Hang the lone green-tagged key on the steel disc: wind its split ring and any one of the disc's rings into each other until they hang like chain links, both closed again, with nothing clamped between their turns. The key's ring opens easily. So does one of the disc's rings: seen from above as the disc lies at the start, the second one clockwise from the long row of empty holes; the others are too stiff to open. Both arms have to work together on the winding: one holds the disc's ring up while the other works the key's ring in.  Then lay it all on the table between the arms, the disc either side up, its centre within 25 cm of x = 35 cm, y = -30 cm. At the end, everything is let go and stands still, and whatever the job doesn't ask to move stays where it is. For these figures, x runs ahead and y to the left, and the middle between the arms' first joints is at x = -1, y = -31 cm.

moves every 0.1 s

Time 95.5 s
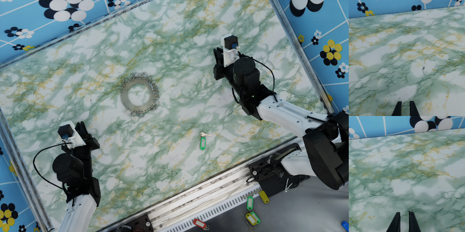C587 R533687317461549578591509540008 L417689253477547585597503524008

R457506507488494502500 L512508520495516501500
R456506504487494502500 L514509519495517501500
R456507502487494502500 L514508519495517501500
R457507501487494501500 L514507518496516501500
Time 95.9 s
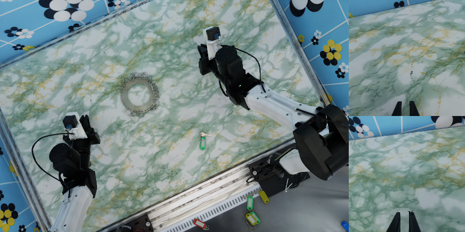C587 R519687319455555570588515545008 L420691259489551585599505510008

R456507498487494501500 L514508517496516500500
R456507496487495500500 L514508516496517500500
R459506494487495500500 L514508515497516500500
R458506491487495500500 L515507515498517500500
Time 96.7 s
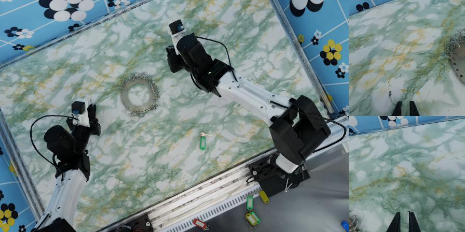C587 R492686317446566552582526551008 L426694268513555583598504481008

R464507483487496498500 L515506511499516498500
R464507480487496498500 L516507510499517498500
R464508476486496497500 L516507510499517497500
R468508478487496497500 L515505510500516497500
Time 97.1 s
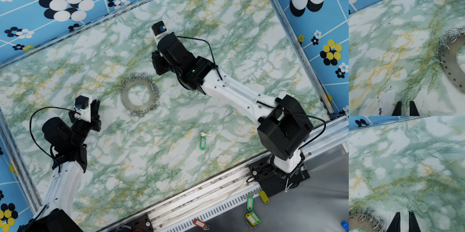C587 R479686312444571543580531552008 L429696272525555580595503468008

R467507475487496497500 L515505509500516497500
R469508471486496496500 L516505508500517497500
R472508473487497496500 L515504507500516497500
R472508469487497495500 L516504506501516496500
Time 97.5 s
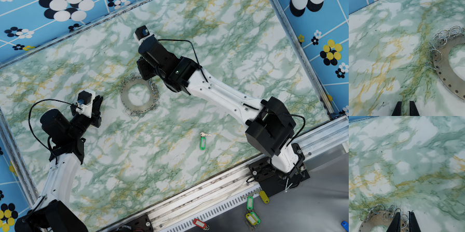C587 R468686305443575533577535552008 L432696276536553576590502456008

R474509466486497495500 L516504505501517495500
R478509469487497495500 L515505504501515495500
R481509467488497495500 L514503504502515495500
R485510469489497494500 L514502502502513495500
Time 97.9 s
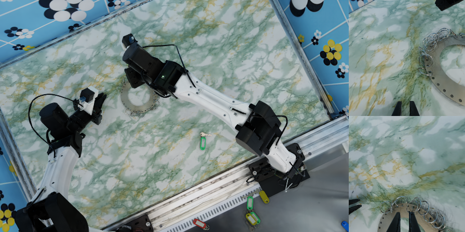C587 R460686296444579523576539552008 L435696278547551572584501445008

R486509471490498494500 L512502502502512495500
R488508474491498495500 L511502501501511496500
R493508481492499496500 L509502500501509496500
R497513488494500496500 L508502500501509496500
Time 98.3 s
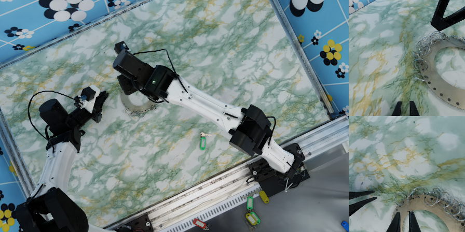C587 R456686290445582517576540551008 L437696279554548569579500439008

R498516495496500497500 L508502500501508496500
R498517497497500497500 L508502501501508496500
R497516497 L508502500501508496500
R496514498 L507502500501508495500
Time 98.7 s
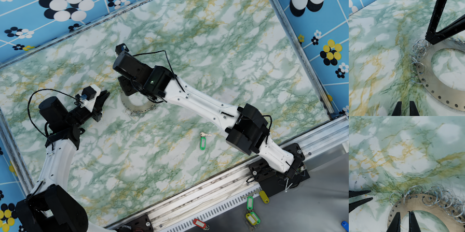C587 R456690289447584515577540550008 L438696280558546567576500435008

R495512498 L507502500501507495500
R494511499 L507502500501507495500
R493509499 L506502499500506496500
R493506499 L505501499500504497500
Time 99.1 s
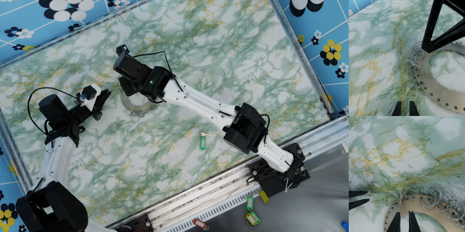C587 R456693289449585514578539549008 L439696281561545565573500432008

R493503499 L504502498500503497500
R493500499 L504502498499503497500
R493500499 L504502498499503497500
R493500499 L504502498499503497500
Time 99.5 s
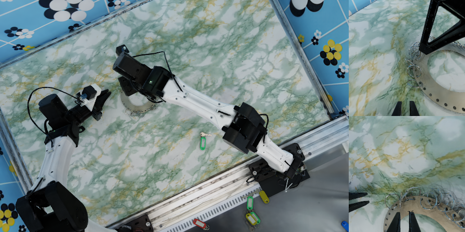C587 R456693289448584514578539549008 L439696281562544564572499431008

R495501498 L503502498500502498500
R498502498 L502502499
R499502499
hold
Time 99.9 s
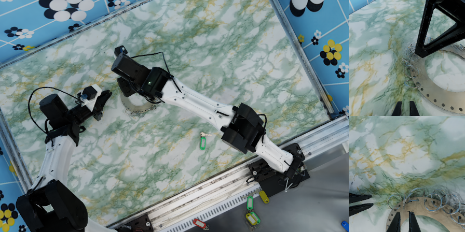C587 R455693289448584514577540550008 L440696280564543563571498430008

hold
hold
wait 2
R499503498499501499500
R497507496499501498500
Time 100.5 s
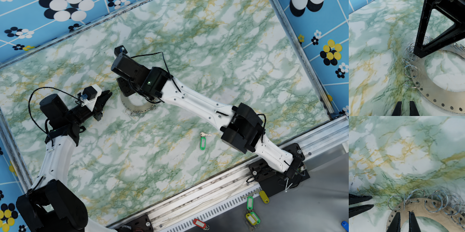C587 R454693289447584514577540549008 L440697280564543563571498430008

R497511494498502497500
R499514491497502495500
R501514491497502495500
R502512495498501495500
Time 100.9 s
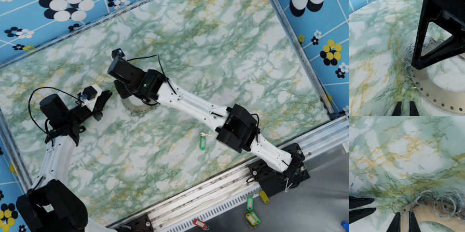C587 R452696287448585512578541548008 L440697280564543563571498430008

R503511498499501496500
R502511501499501497500
R502512500499501497500
R502509500499501497500
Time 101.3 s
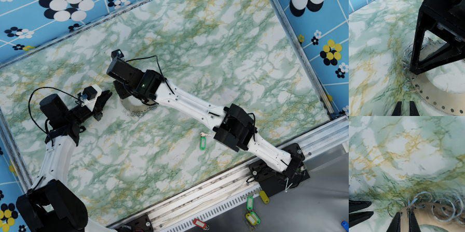C587 R451698287449585512578540548008 L440696280564543563571498430008

R504508500500501497500
R505506499500501497500
R505505499500501497500
R505505499500501497500
R505505499500501497500
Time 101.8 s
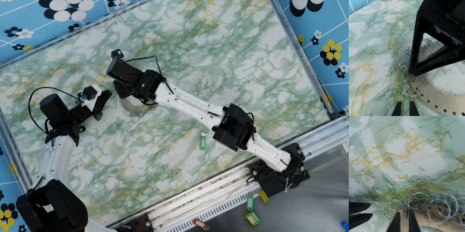C587 R451699287449585512578540547008 L440696280564543563571498430008

R505505499500501497500
R505505499
R504504499
R503504499
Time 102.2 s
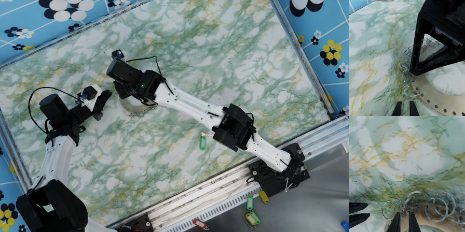C587 R451699287450586513579539547008 L440696280564543563571498430008

R503503499
R502503499
R501501499
hold
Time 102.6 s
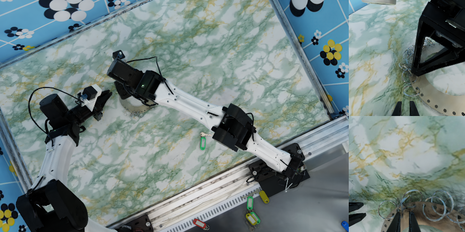C587 R452700287451586513580538547008 L440696280564543563571498430008

hold
hold
R500499500500499500493
R500499500500499500493
hold
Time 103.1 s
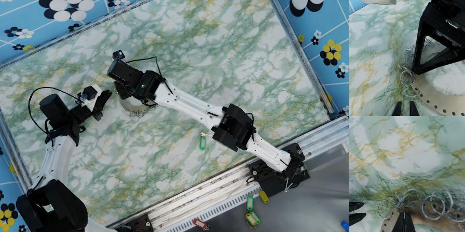C587 R452700287451586513580538546000 L440696280564543564571498430008

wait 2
R498498501
R498498501
R498498501
R498498501
R498498501
R498498501
R498498501
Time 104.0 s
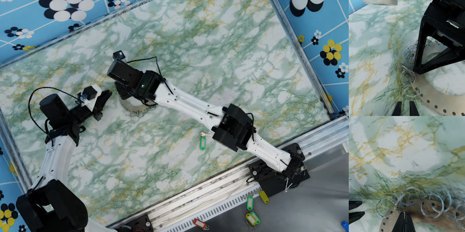C587 R452700286452587512580538547000 L440696280564543564571498430008

R498499501
hold
hold
hold
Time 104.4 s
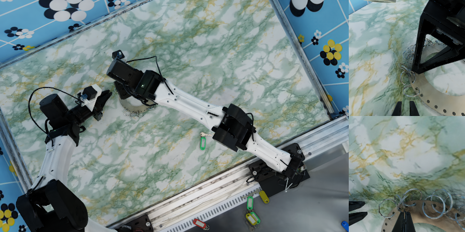C587 R452700287451586513580538547000 L440696280564543564571498430008

hold
hold
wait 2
R506490499 L495494492500503499500
R511481497 L489488484500506499500
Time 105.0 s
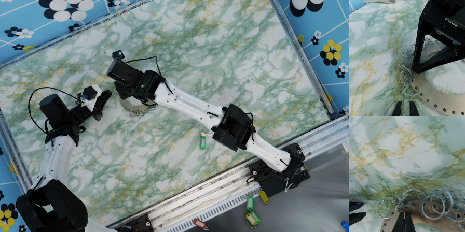C587 R452701286452587512580538547000 L439697279564544563571498429008

R509483492506502498540 L485481477500508499500
R503481487514503496540 L483474474502510498500
R498481484520505495526 L487470471502512497500
R496487481523506494500 L492467470502513497500
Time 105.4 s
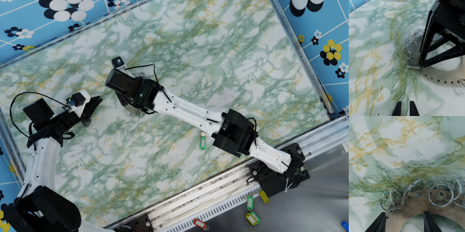C587 R453701282457588521582528550040 L431693274567544559567499425008

R497483482525507495500 L499473476502510496500
R499476488526509497500 L506481482501508496500
R502472491526511499500 L511488487500505495500
R503468491527511501500 L509487493501504496500
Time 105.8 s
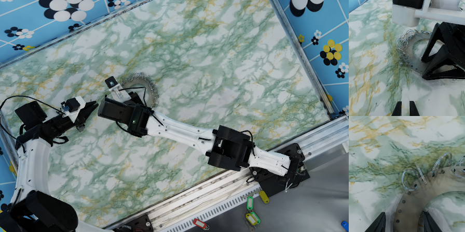C587 R451702273463584541584510554040 L430691269571544555562498422008

R505463490527512502500 L507486497502503497500
R504459490527511504500 L506486498502502497500
R503458497522510506500 L505487499502502497500
R503468506515509506500 L503488501
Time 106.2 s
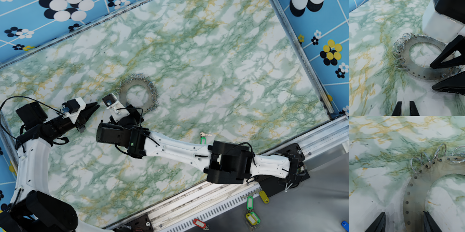C587 R451700266467574558585498552040 L431689268573542554561496421008

R503476514509508507500 L501489501
R503484517506507506500 L500493501
R504486514505506505500 L500495500
R504490511504505504500 L500497501
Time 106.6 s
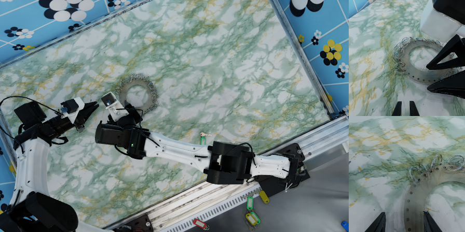C587 R450698269465571562587499550040 L432687269574541554560497420008

R505495509503505502500
R505499508503504502500
R505502509503504501500
R505505509503504501500
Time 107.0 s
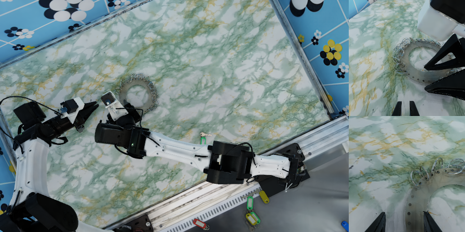C587 R449698269464569562587500550040 L432687268574541554560497420008

R506506509503504500500
R507507508502504499500
R508507506502504499500
R508506506502504499500
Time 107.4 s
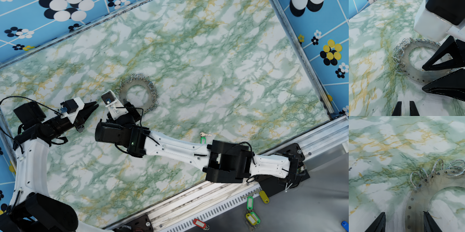C587 R448698270464569562587501549040 L432687268574541554560497420008

R508504506502504499500
R508504505502504499500
R507504505502503499500
R506503504501503499500
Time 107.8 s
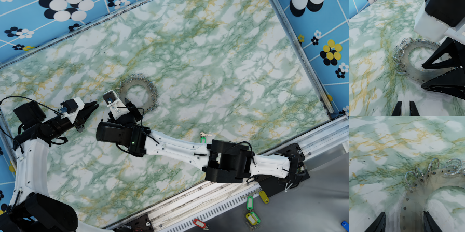C587 R450699271466569564588499548040 L432687268574541554560497420008

R503500502
R501498501
hold
hold
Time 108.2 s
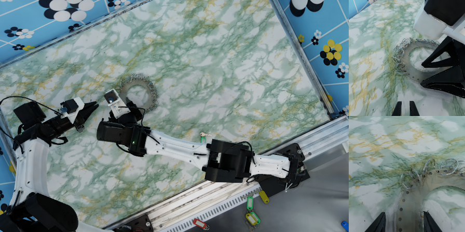C587 R450699272467568565589499546040 L432687268574541554560497420008

hold
R500502500
R500505501
R500505501
R500508501
R501510502
R500509502
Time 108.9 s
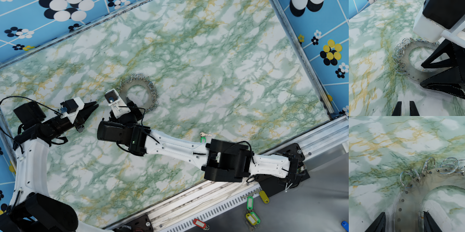C587 R451701272467568565589499546040 L432687269574541554560497420008

R500509501
R500508501
R500508500
R500508500
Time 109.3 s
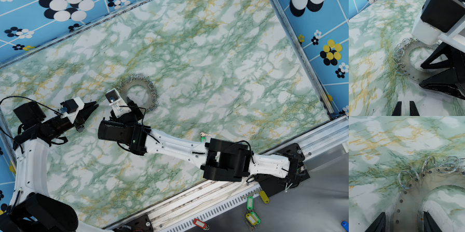C587 R451702272467568565589499546040 L432687269574541554560497420008

R500507500
R499506500
R500505500
R500505500
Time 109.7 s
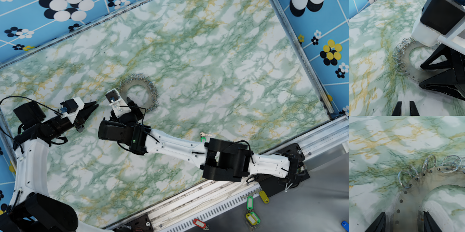C587 R451702273467568565589499546040 L432687269573541554560497420008

R500504499
R500503499
R500503499
R500503499
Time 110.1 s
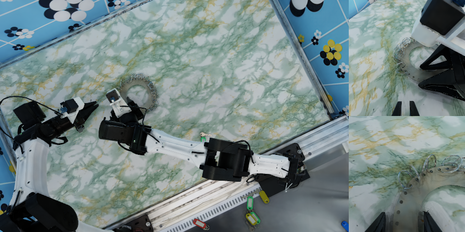C587 R451703273467568566589500546040 L432687269573541554560497420008

R500502499
R500502499
R500502499
R501502499
R501502499
R500502499
R501502499
R501502499500499499460
R500502499500499499460
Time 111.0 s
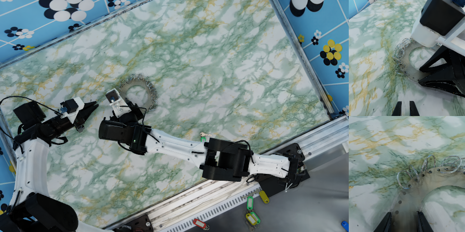C587 R450703273466568565589500546027 L431687269573541554560497420008

R501502499500500499474
R501502499500500500474
R501502499500500499474
R501502499
R501502499
R501502499
R501502500
R501502500
R501502500
R501502500
R501502500
R502502500
R501502500
R501502500
R501502500
R501502500
R501496500
R501491500
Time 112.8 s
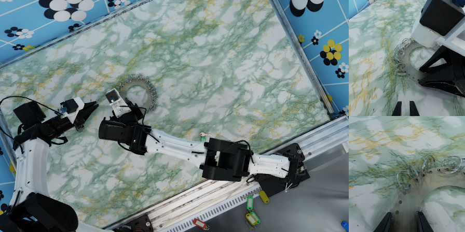C587 R450703273466568565589499546027 L431687269573541554560497420008

R501485500
R500479501
R503478500500493502490
R506478499500486504490
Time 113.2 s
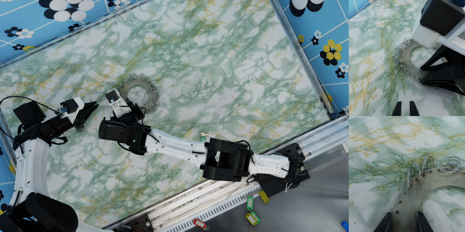C587 R452703272467569565588497548027 L431687269573541554560497420008

R509477497499479506490
R508475497499476507490
R503473497499474508490 L505501498500499501500
R499473495499472509490 L510502497499499502500
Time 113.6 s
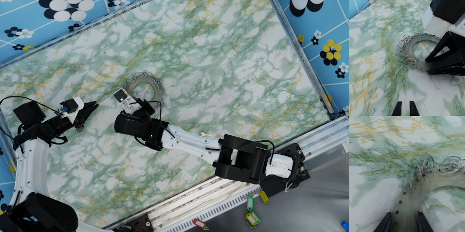C587 R459703273456570556577497563027 L432688269573541555561497421008

R498471492499471510490 L514503495498498502500
R499470490499471511490 L517499495499499503500
R499469489498470511490 L517495497500499504500
R498468487498470511490 L516494497500498504500
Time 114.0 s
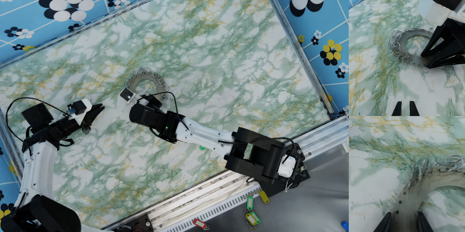C587 R463702274443570543560501580027 L436689267572544554561496421008

R498467487498470512490 L515496497500498504500
R498466485498469512490 L515498496499497503500
R499465483498469513490 L515498497500498503500
R499464483498469513490 L515498496500498503500
